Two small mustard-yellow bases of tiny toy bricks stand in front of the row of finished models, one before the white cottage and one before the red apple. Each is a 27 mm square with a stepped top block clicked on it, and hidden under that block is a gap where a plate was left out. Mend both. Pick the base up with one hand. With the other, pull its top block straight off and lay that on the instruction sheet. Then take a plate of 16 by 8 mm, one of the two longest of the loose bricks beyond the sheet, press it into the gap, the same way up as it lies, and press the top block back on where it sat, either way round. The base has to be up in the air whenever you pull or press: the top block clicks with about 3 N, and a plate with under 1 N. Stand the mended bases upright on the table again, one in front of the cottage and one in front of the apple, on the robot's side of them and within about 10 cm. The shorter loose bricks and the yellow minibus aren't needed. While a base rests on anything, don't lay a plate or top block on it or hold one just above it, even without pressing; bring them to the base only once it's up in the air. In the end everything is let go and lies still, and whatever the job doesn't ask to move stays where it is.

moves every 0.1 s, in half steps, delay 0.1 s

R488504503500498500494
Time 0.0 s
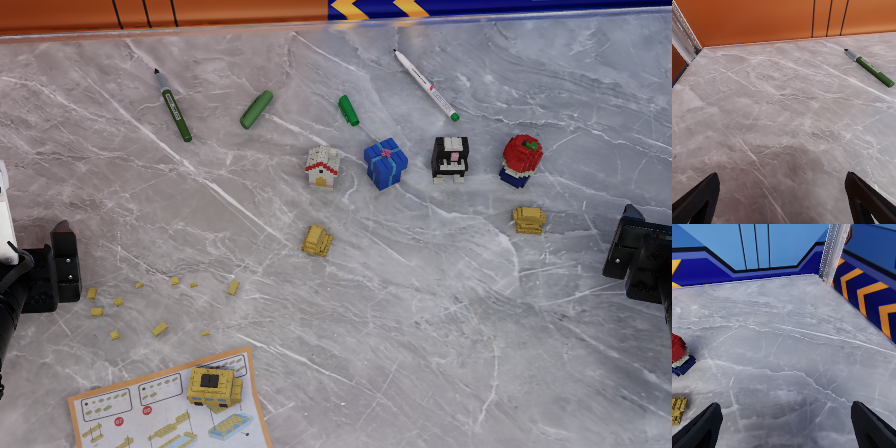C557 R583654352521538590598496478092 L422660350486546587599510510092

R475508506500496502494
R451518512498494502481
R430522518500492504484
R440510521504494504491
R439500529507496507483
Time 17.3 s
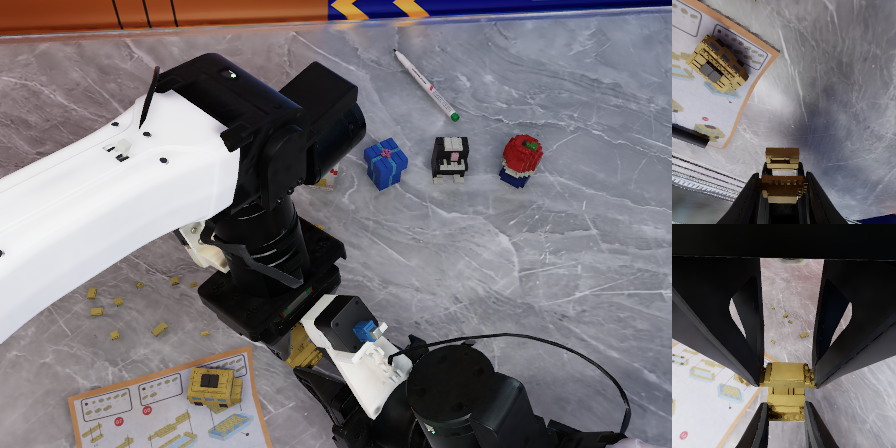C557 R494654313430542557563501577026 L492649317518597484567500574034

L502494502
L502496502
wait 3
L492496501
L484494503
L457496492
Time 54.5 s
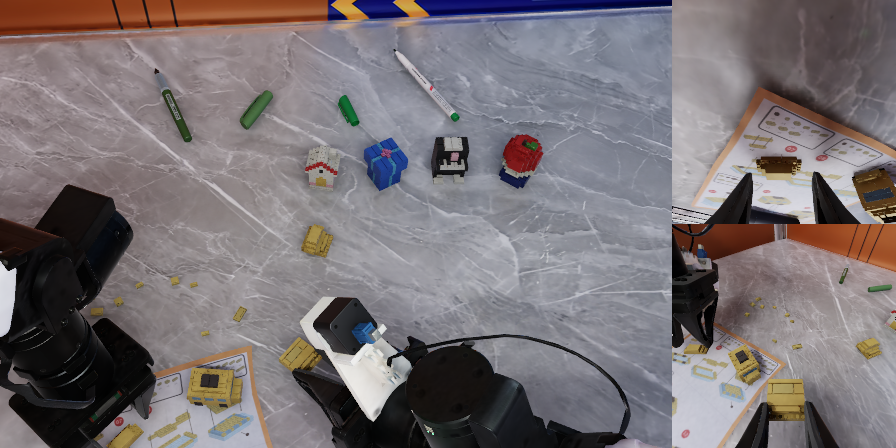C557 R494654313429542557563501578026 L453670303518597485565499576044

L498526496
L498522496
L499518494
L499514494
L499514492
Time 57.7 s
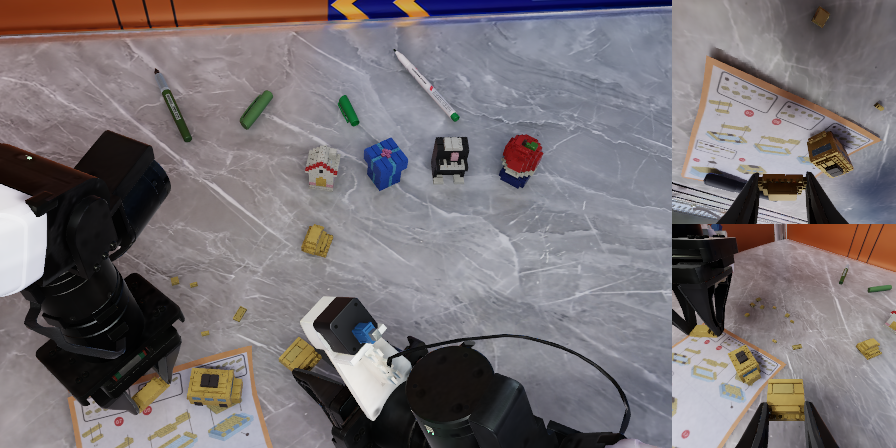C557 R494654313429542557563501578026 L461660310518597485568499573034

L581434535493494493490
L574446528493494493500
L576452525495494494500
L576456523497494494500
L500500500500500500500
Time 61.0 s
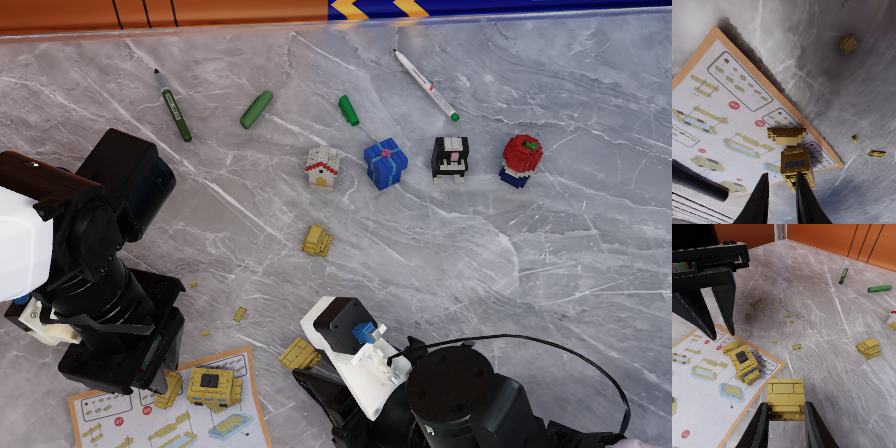C557 R494654313429542557563501578026 L462663313522597492533501594021

L500524504500500500516
L501526506500500500513
L501528506500500500507
L499530506
L499526506
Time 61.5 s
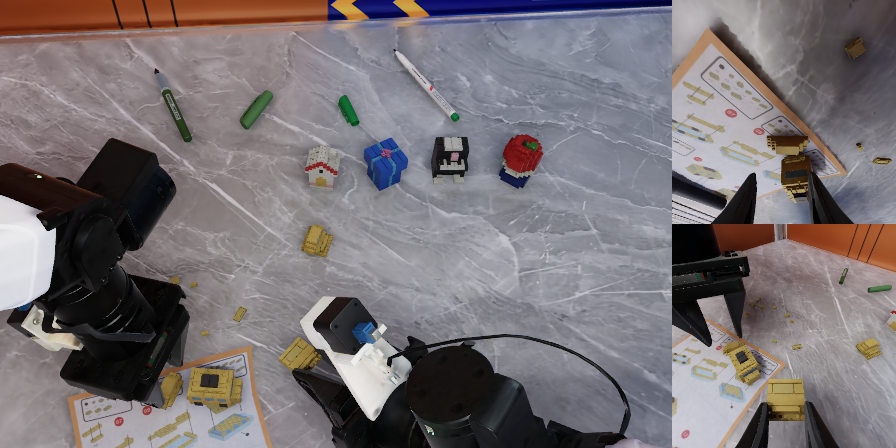C557 R494654313429542557563501578026 L462666313522597493533500594038

L499526506498502502506
L499526506498502502506
L500526504
L500522502
L500516502
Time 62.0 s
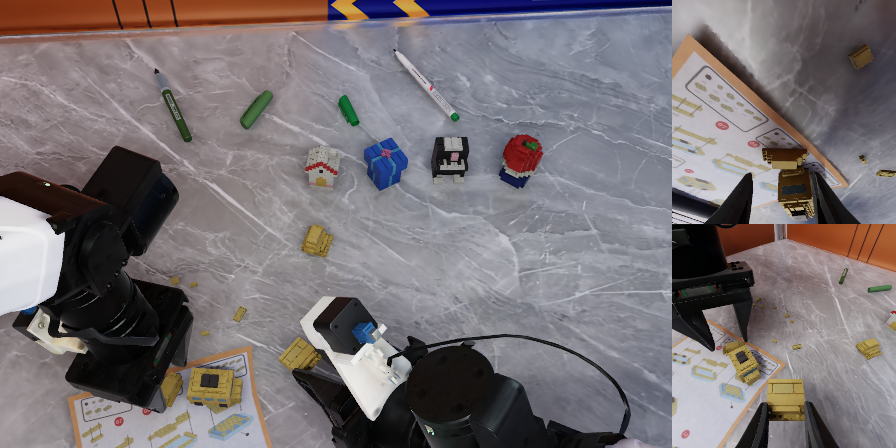C557 R494654313429542557563501578026 L462669314522597493533500594044

L500514500
L500512500
L498512498
L498510498
L500506500
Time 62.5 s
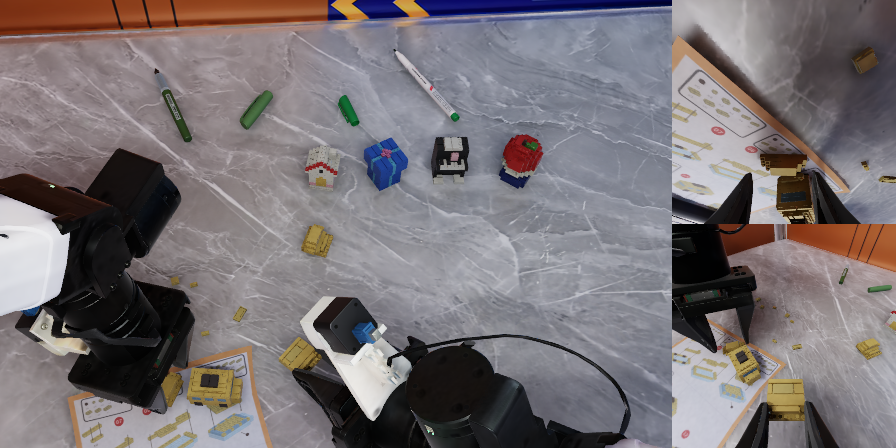C557 R494654313429542557563501578026 L462670314522597492533501594044

hold
hold
hold
hold
hold
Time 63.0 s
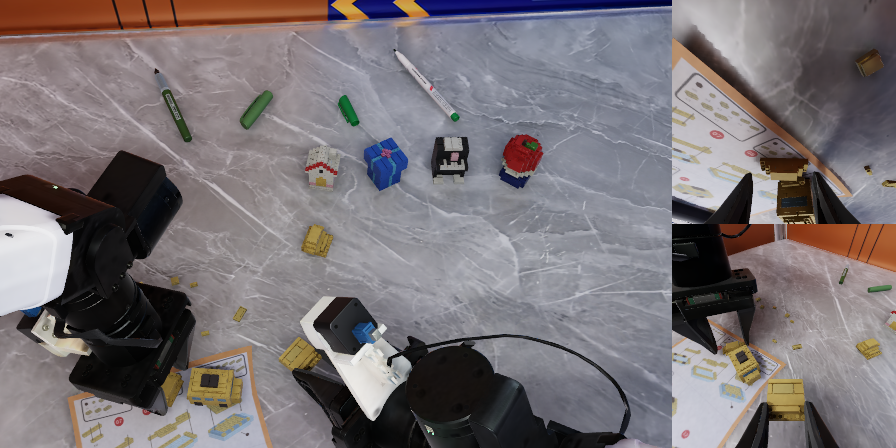C557 R494654313429542557563501578026 L462671314521597491533501594044

L500504502
L500508502
L498514502500498500500
L498516502
L498514502
L500512502
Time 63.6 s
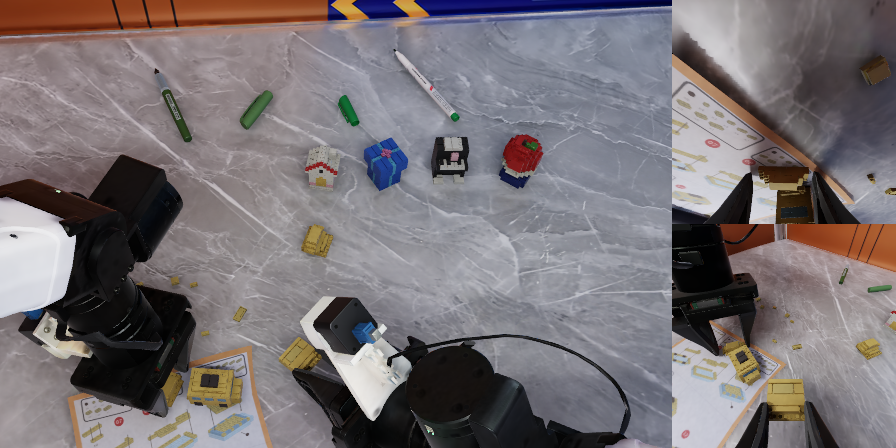C557 R494654313429542557563501578026 L462673314521597491533501594044

L500510502
L500508500
L500506500
L500506500
L500506500
L500506500
L500506500
L500506500
L500506500
L500506500
L500506500
L500506500
L500506500
L500506500
L498504498500498500492
L498504498500498500492
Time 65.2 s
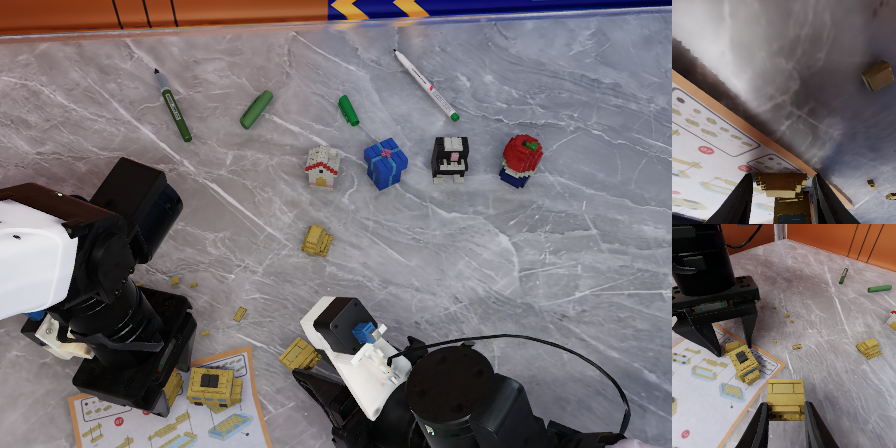C557 R494654313429542557563501578026 L462674315522597492533500594042

L498504496498498500491
L497504492496500502495
L497504492496500502493
L495504490496500502493
L495504490496500502494
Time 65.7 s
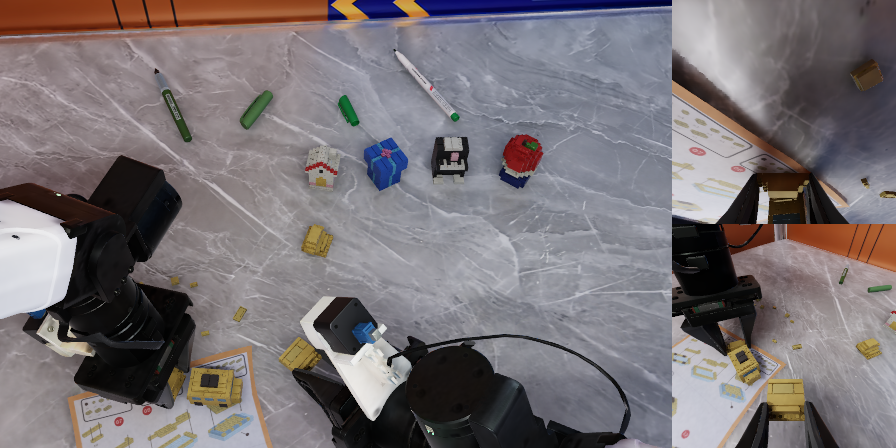C557 R494654313429542557563501578026 L462674315523597493533499594034

L495504490496500502504
L497504492
L497504492496500504490
L497504492
L497504492
L497504494
L497504494
L497502494
L497498494
L497494494
L497490494
L497490494
L497490494
L497490494
L497490494
L497490494
L497490494
L497490494
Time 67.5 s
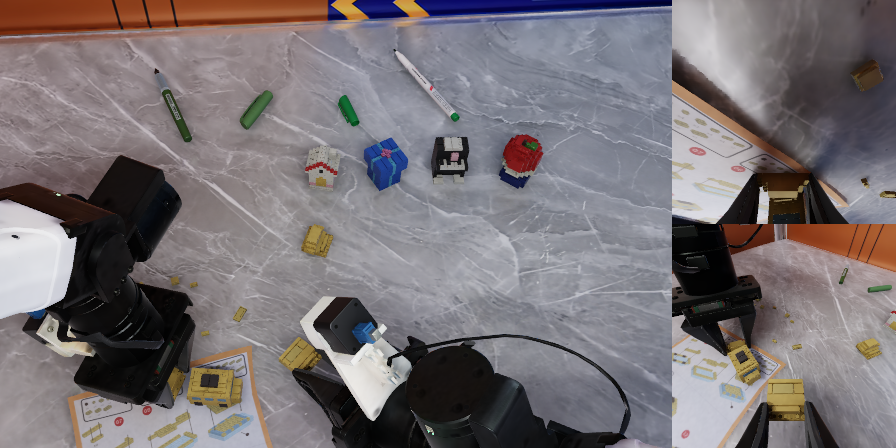C557 R494654313429542557563501578026 L462673315523597493533499594034

L498492496
L500492500
L501492506
L505492510
L507494513506500497490
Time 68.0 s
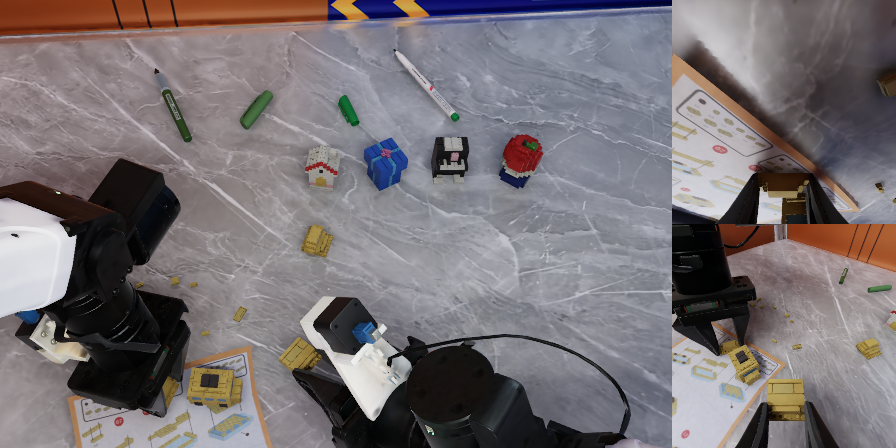C557 R494654313429542557563501578026 L461673313520597489533504594034

L509494513506500497490
L507494513506500495490
L505492508506498495490
L502492504506500497490
L502488500
L500488496
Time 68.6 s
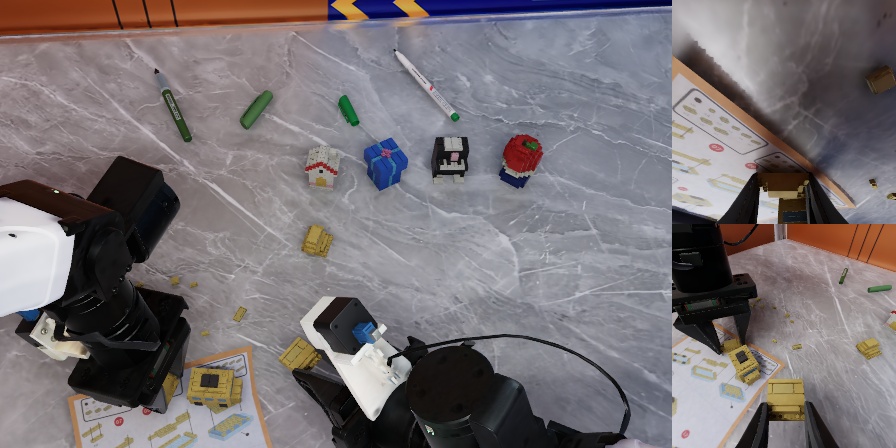C557 R494654313429542557563501578026 L461673314521597491533502595034

L500492496
L499496494
L499498494
L499498494
L501498494
L499498494
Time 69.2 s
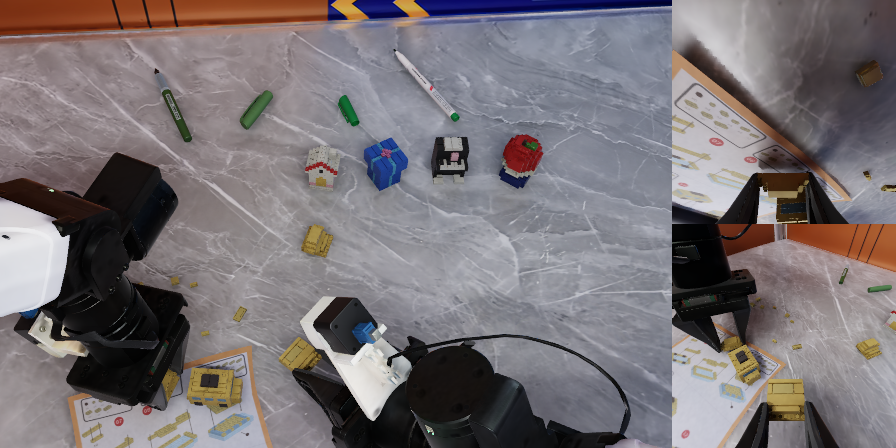C557 R494654313429542557563501578026 L461671314521597492533500595034

L499500494
L499502494
L499504494
L499504494
L496504496
L498502496
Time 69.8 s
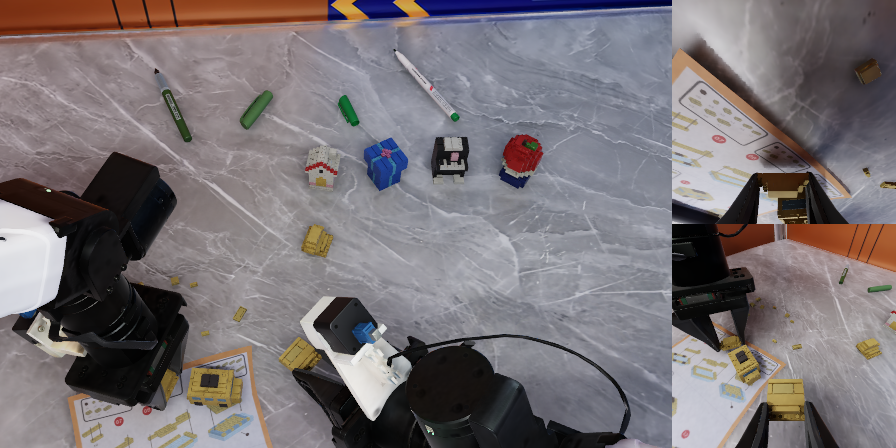C557 R494654313429542557563501578026 L461671314521597493533500595034

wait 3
L500494500
L498486500
L498466502
L498450504
L509432513502504498490
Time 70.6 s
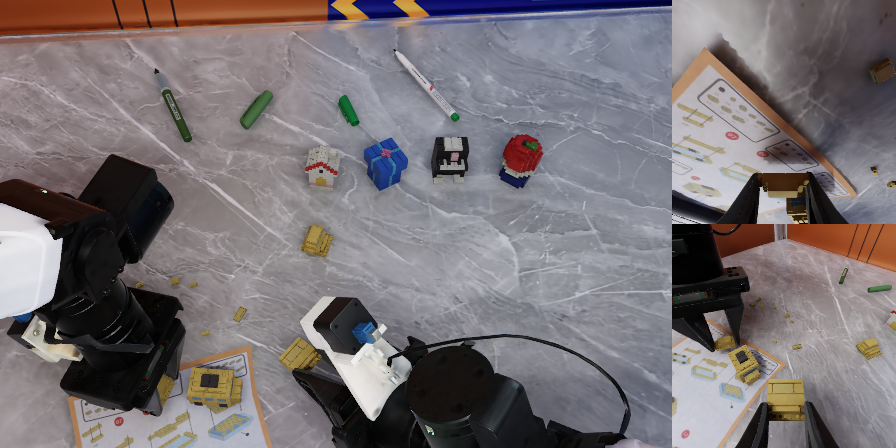C557 R494654313429542557563501578026 L460669312521597491532502595034

L516424519502508496490
L532424521500516496490
L545428516498524496490
L563438514494532495490
L573452512490538495490
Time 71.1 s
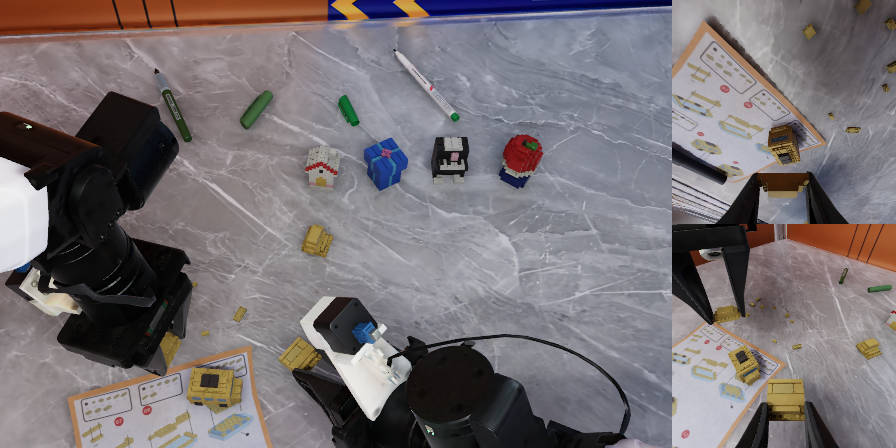C557 R494654313429542557563501578026 L465655317522597494538497592034

L579470515488538497490
L579478517488538495490
L555488509490528497490
L552494501492524497490
L549498494492520497490
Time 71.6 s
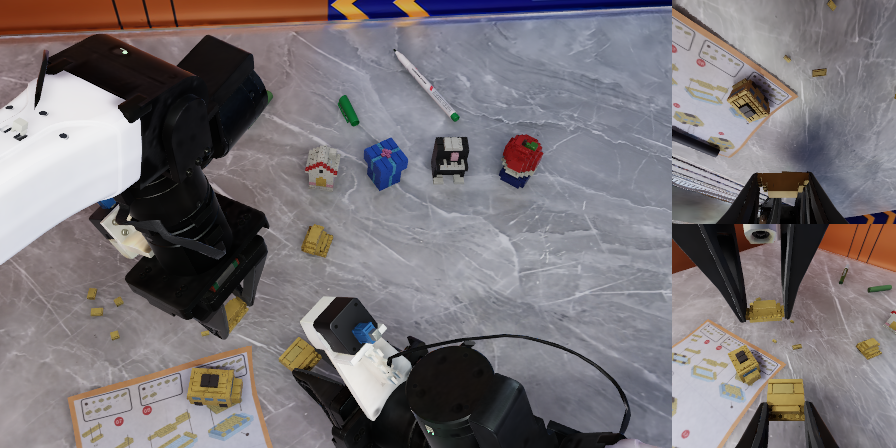C557 R494654313429542557563501578026 L479648321522597486556499583034

L554498499494520495490
L551502496494514495490
L539504491494510497490
L533506489496508498490
L531504491496506498490
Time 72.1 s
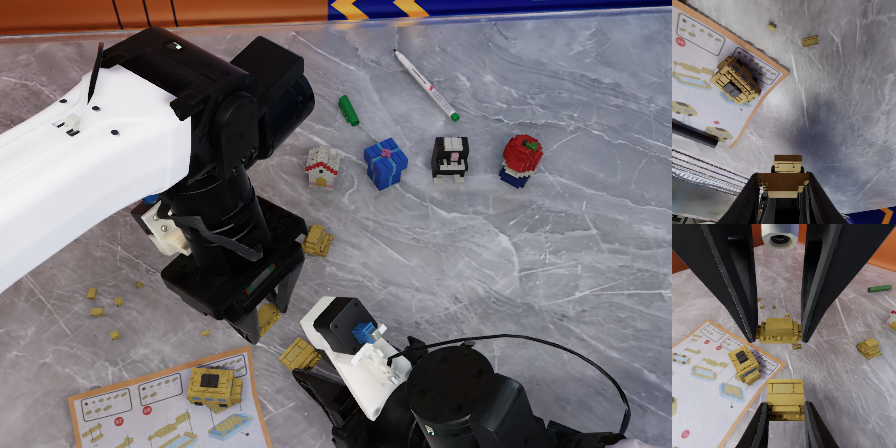C557 R494654313429542557563501578026 L486647320521596482564500577034

L531504495496504498490
L526506498
L526506498
L526506496
L526506496498500498490
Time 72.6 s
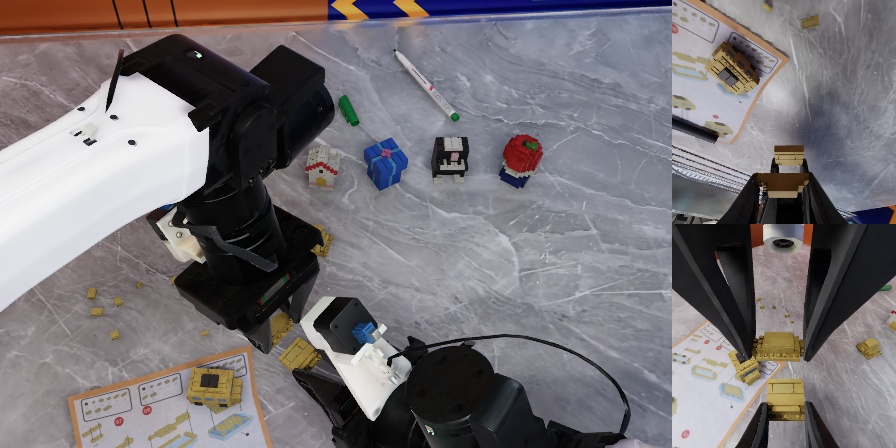C557 R494654313429542557563501578026 L488647317521596481566501575034

L524506500
L520506504
L518506506
L515506507
L515506507
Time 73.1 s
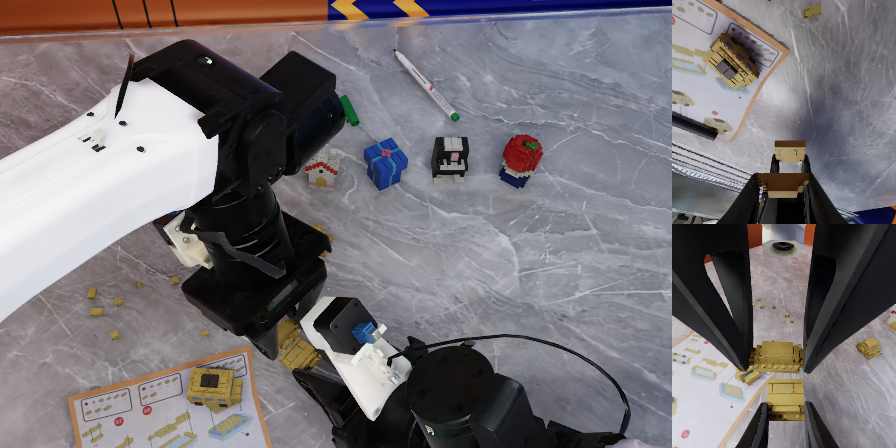C557 R494654313429542557563501578026 L489647316520596481566501575034

L515506507
L512504505
L508500503
hold
hold
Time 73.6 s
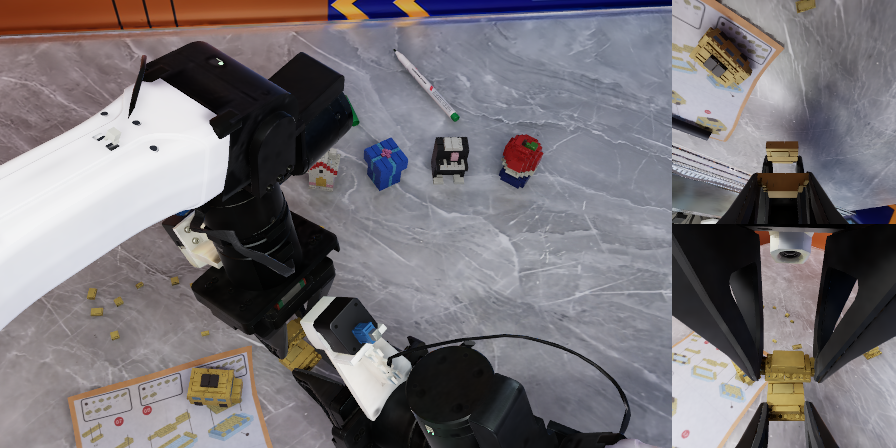C557 R494654313429542557563501578026 L491648317521596480566501575034

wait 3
L498504498498498498490
L498504498
L498510496498494496490
L497514492497492494490
L495520490496492496490
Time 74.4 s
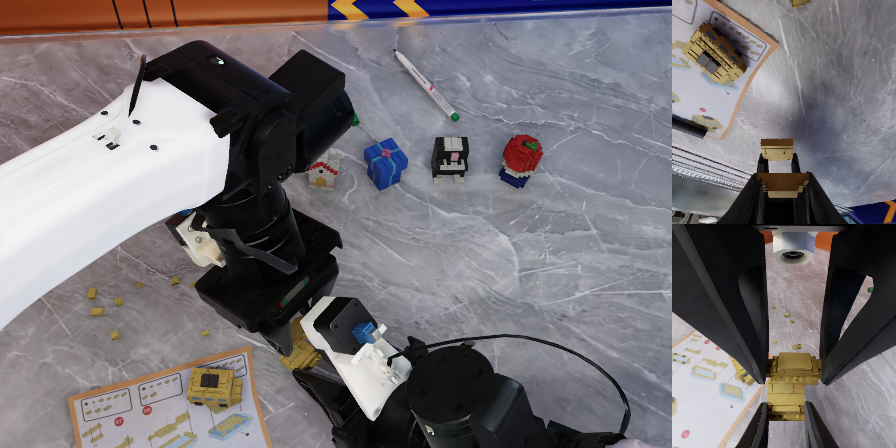C557 R494654313429542557563501578026 L492649317523595481565500576034

L495514492498494496490
L496506496
L494502497
L494498497
L494496497
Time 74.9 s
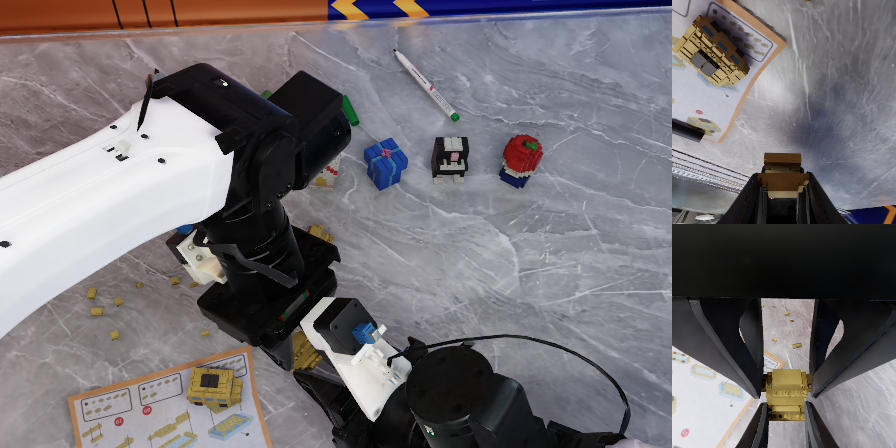C557 R494655313430543556563501578026 L492652316524595478563502577034

L494494497
R498496500 L494494497
R498496500 L496494498
R498496500 L498490498
R498496500 L496492498
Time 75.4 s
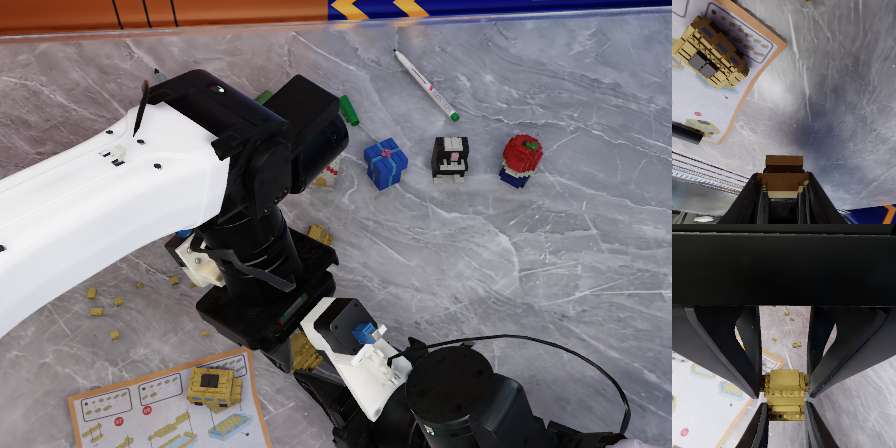C557 R494655313430543557563501578026 L492652316525595480563500578034

L496496498
L496500500
L496502500
L496502500
L496502502
L498502502
hold
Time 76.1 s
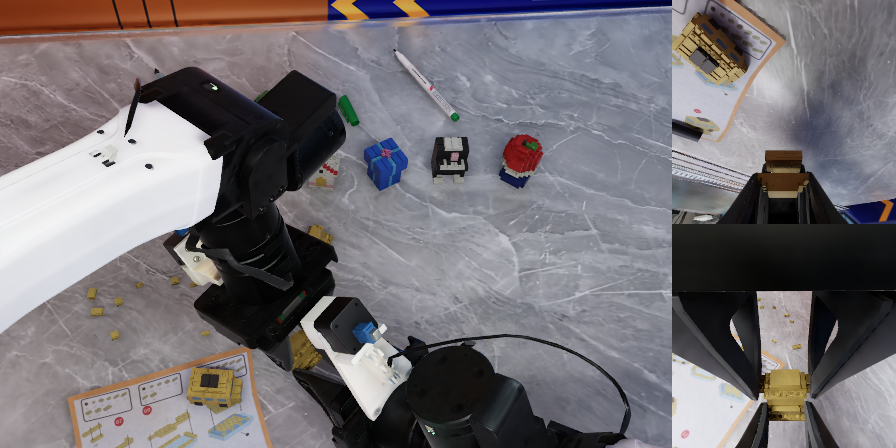C557 R494654313429542557563501578026 L492651316526594480563499578034

hold
hold
L498504502
L496506504
L496506504
L496506502
L498506502
L498504500
L500504500
L500504502
L500504502
L500504500
L500504500
L498504500
L498504500
L498504500
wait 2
L500506500
L500510500
L502516500
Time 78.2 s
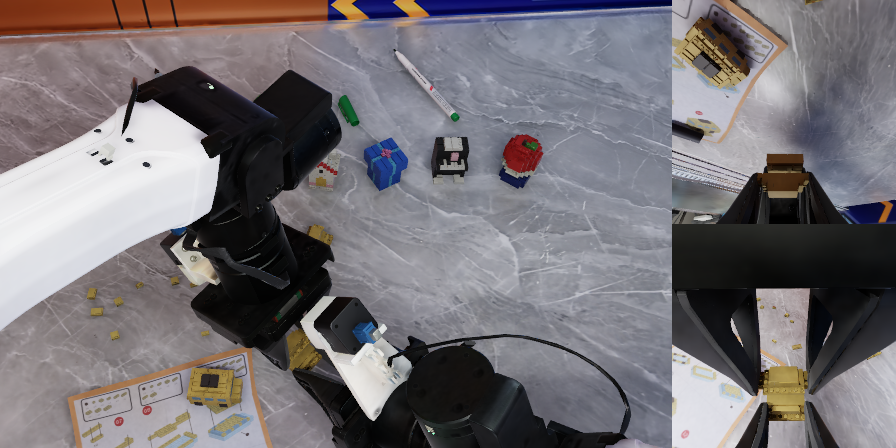C557 R494654313429542557563501578026 L492652316526594480563499578034

L502522500
L504526498498500500490
L506528499
R498496502 L506532497
R496492502 L506534497498500500490
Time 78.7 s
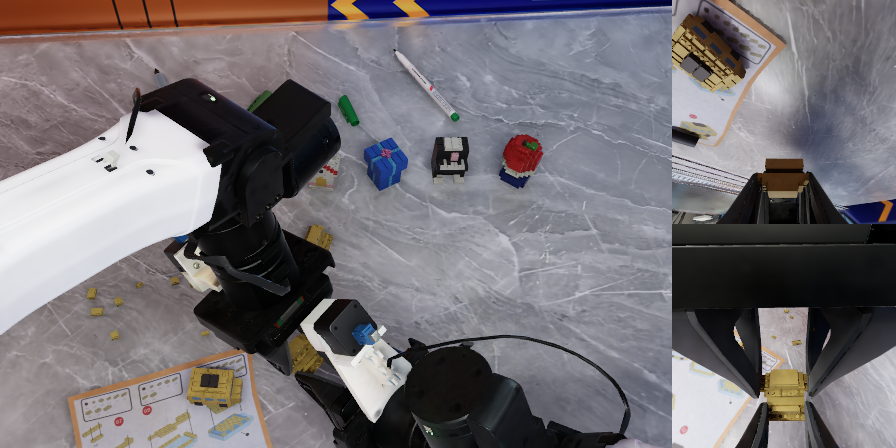C557 R494655313430544556563501578026 L492654316528594480563498578034

R496490502 L505534494
R496490502 L504530496
R494486503505500506490 L502524498
R494482505505500506490 L500520500
R494480505505500508490 L496506502499500506490
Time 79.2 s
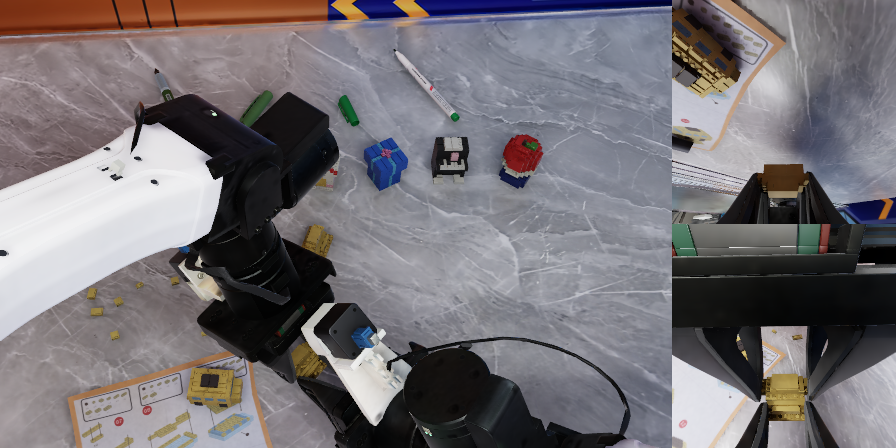C557 R495657312431546555563501578026 L493657315530593479563497578034

R494480505505500506490 L494494503499500508490
R492482505505500506490 L492488505501500508490
R492482505505500506490 L491482507503500508490
R496488504 L494488505501500506490
R498492504 L497492506
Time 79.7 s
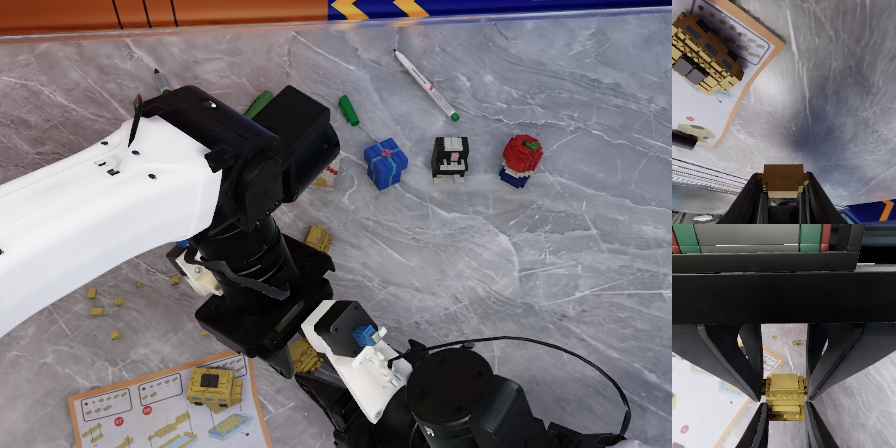C557 R494655313429543556563501578026 L492655315528594480563498578034

R498496502 L497496506
L500498504
L500500504
L500500504
L500500504
hold
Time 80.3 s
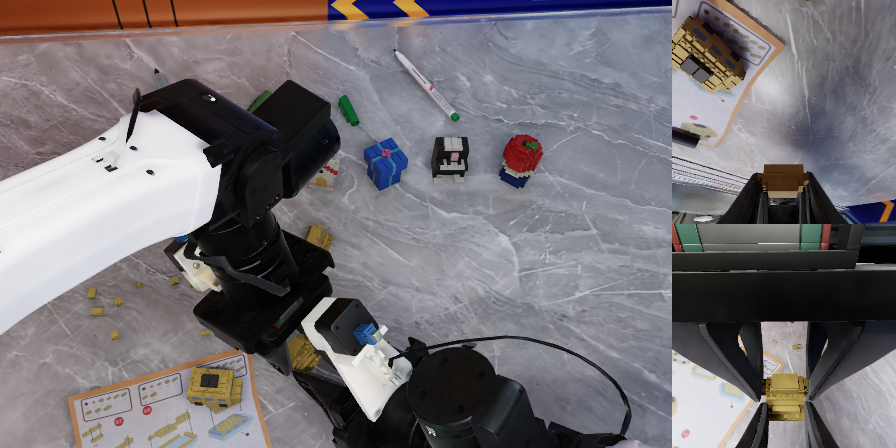C557 R494654313429542557563501578026 L492654316527594480563498578034

L500504502
R502504500 L500504502
R502504500 L500504502
R500504500 L500504502
R500504498 L500504502
R500504498 L500504502500498502514
L500502500500498502514
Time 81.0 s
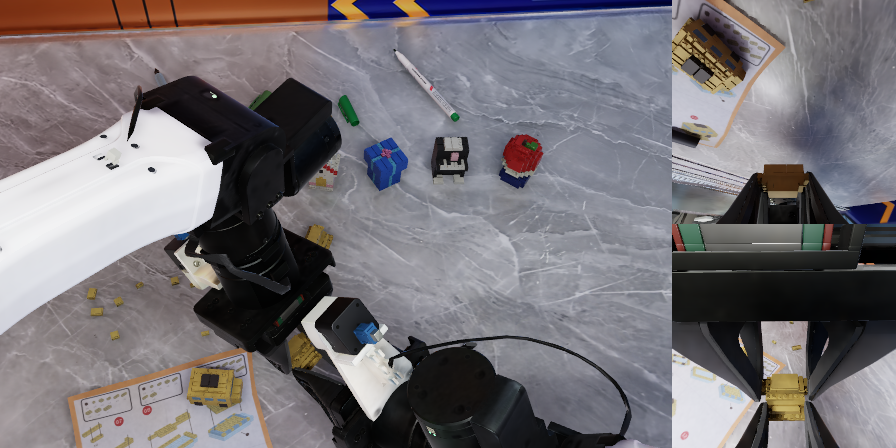C557 R494654313429541557563501578026 L492654316527594480563499577035

R502504498 L500502500500500500510
R506518495495500494490 L504492498
R511526493493500491490 L506488499
R511526493493500491490 L504488498
R511526493493500491490 L495482506
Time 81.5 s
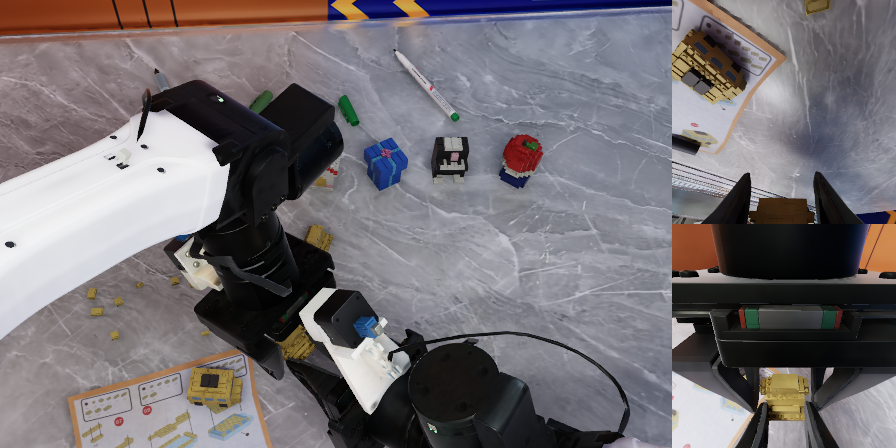C557 R493651314428538558563501578026 L491656317524595480563500577046

R509522493495500492490 L487478513
R508518495495500494490 L462468525
R506512497 L443460535
R504506496 L452464526
R513504507500506500490 L444466517
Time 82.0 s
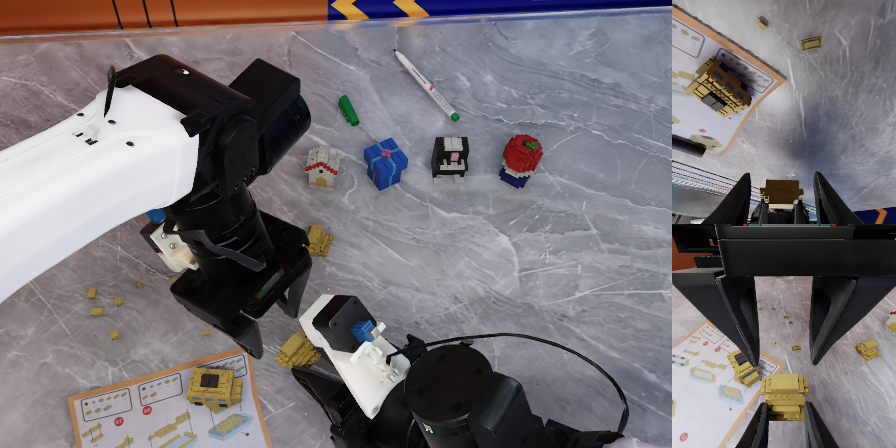C557 R494654313430542557563501578026 L485653322526595481560500580046

R523504516500510500490 L437466509500508498500
R528502521500512502490 L435466506500508498500
R545502538502522502490 L427462508502506498500
R560500553502532504490 L428462502504508496500
R560498553504534504490 L438466499504508498500
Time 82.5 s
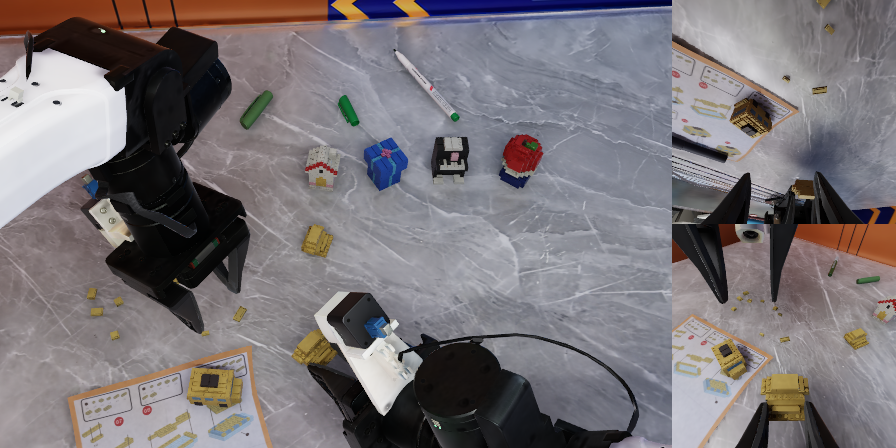C557 R499657316434545561568500574026 L472651326526594479560501580046

R563494558503536506490 L450472494504508498500
R565492562505536508490 L461480489502508500500
R567494562505538508490 L469486487500508500500
R569496564505538506490 L477488486500508500500
R569502562504538504490 L485492487500506502500
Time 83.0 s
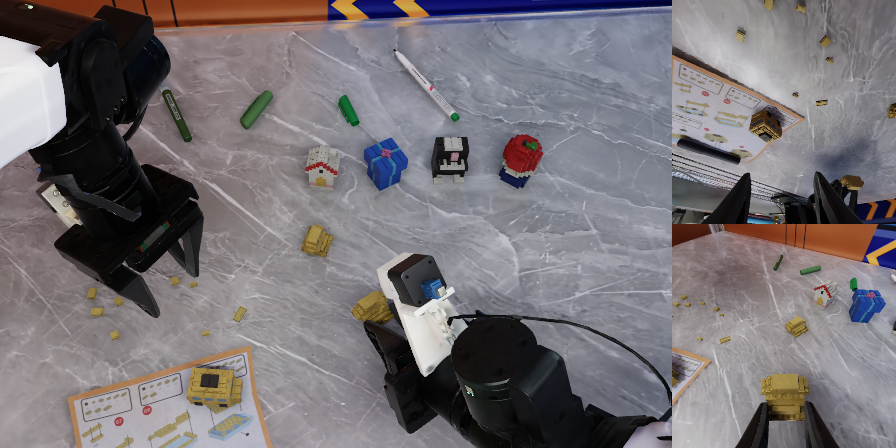C557 R511658327449544574582500557026 L464647327527594481561498579046

R569506560504538504490 L491492485500506502500
R571512560502538502490 L491492485
R571512562502538502490 L493492485
R569508562504538504490 L493492485
R567502566506538505490 L493492487
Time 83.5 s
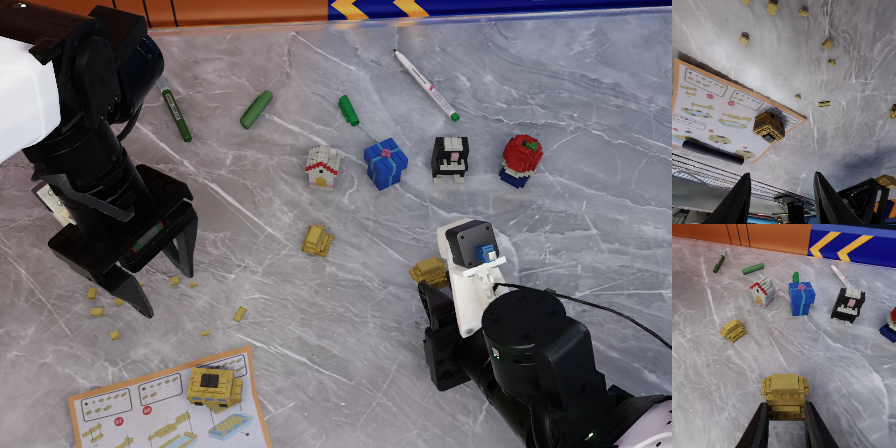C557 R525660337468545583593499537026 L463647327527594481562498579046

R564496570507540507490 L497496492
R562492570507538507490 L498500496
R564500570508538505490
R566508568508536505490
R565514564506534505490
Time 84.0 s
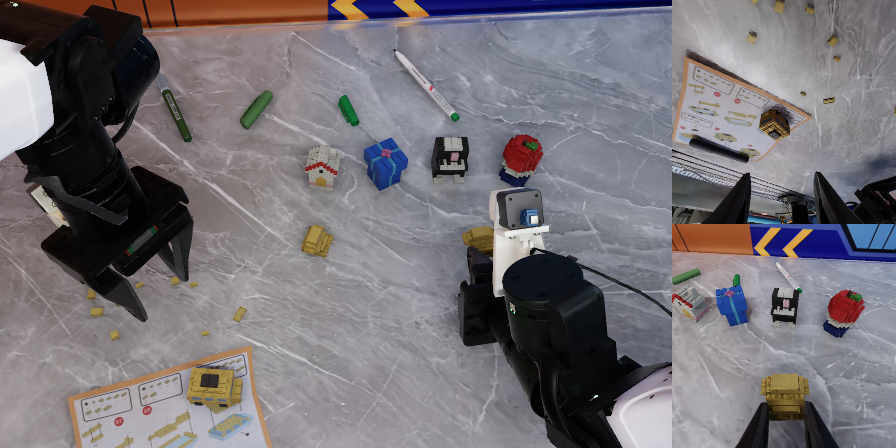C557 R538663348488545589599499514026 L463646325526595480563499578046

R559516557508528505490
R546512550508522505490
R536512543508518505490
R529508539508514503490
R523504534510512503490
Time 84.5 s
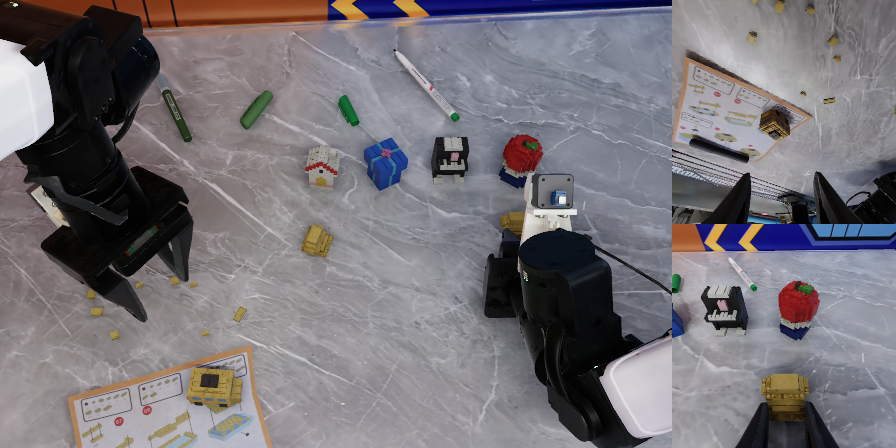C557 R548668356501545589600498500026 L463646325526595480563499578046

R518500528508510503490
R514502523508508503490
R512504521508508503490
R512508521508508503490
R514512521506508503490
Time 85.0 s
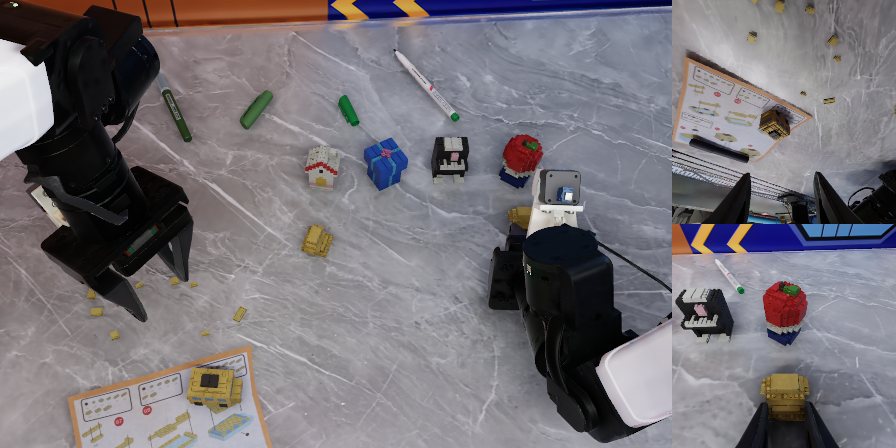C557 R551670358504544590600499496026 L463646325526595480563499578046

R512506521506508503490
R510502519508506503490
R507502517508506503490
R507502515506504503490
R507500513506504503490
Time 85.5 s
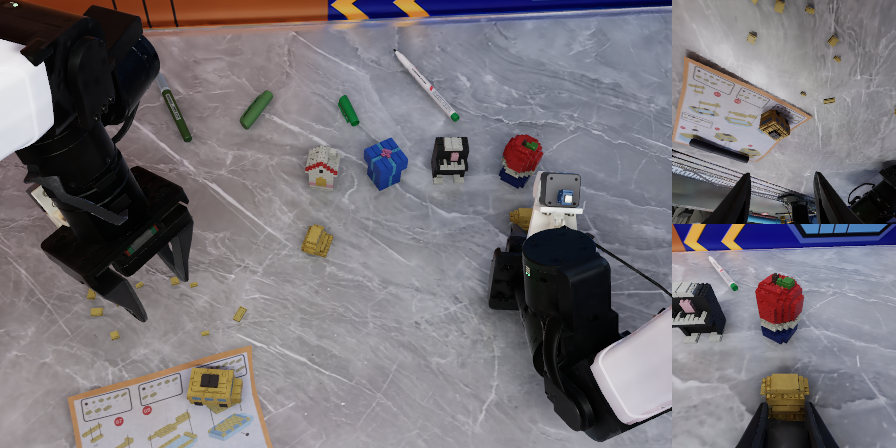C557 R551672359505544590600499495026 L463646325526595480563499578046

R507500513504504502490
R505500512504504502490
R505500510504504502490
R505500508
R503498506
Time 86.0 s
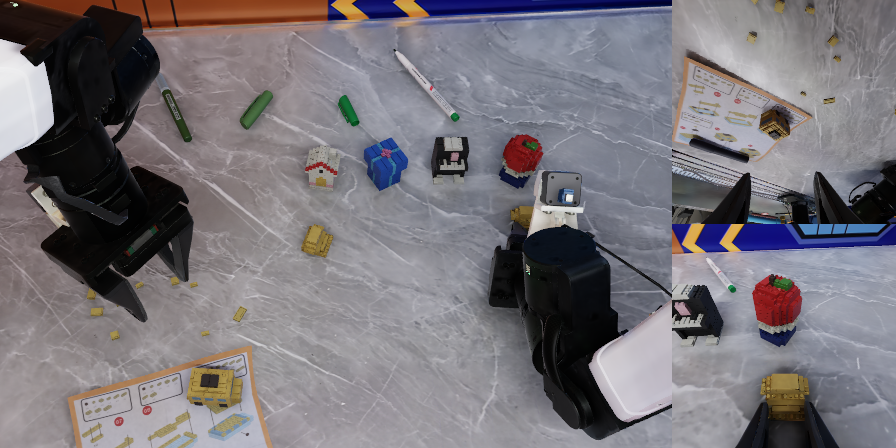C557 R552672360505543590600499494026 L463646325526595480563499578046

R502498504
hold
hold
hold
hold
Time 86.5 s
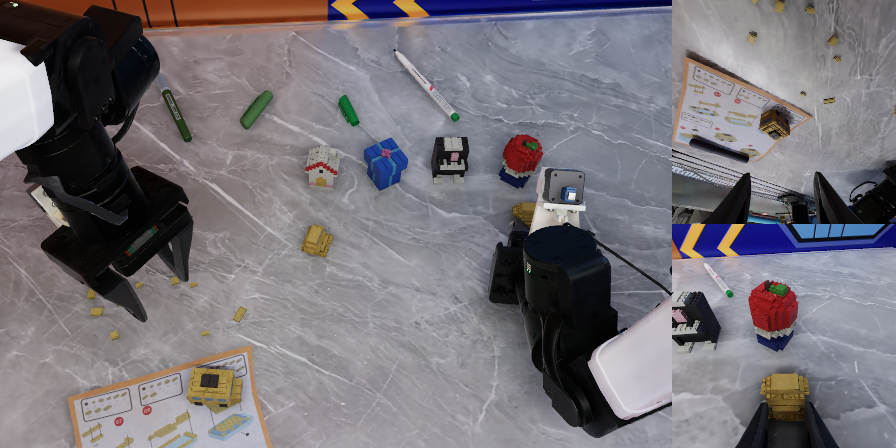C557 R552672361506542591600500493026 L463646325526595480563499578046

L500502502500506500500
L502502502502510500500
R500500500500500500514 L502504502506524503500
R500500498500500500511 L504504504510536505500
R500500498500500500520 L503504506513546507495
R500500498500500500510 L507502509515552507495
R499492490500500500506 L505498512517556508495
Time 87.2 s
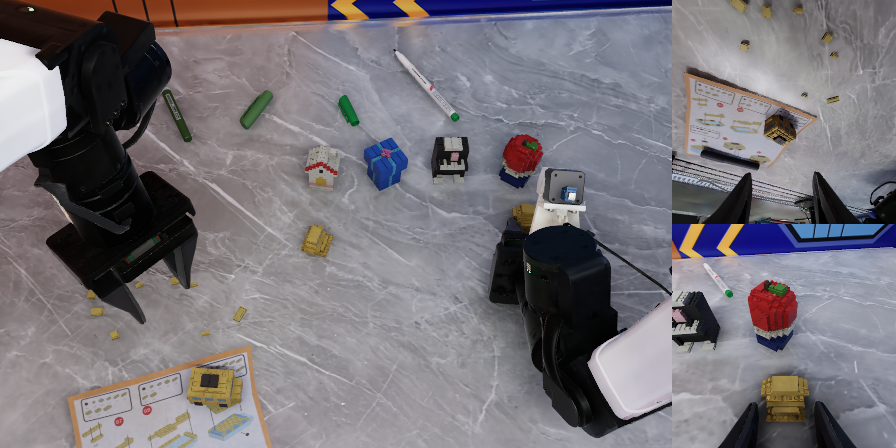C557 R552672361506542591600500493043 L463648325521596479574498567043

R499486484 L505498514519556508500
R498470472 L503498514519558508500
R499452462 L505498514519558508500
R495442463 L504498518519558508494
R495450469 L506498521519558508494
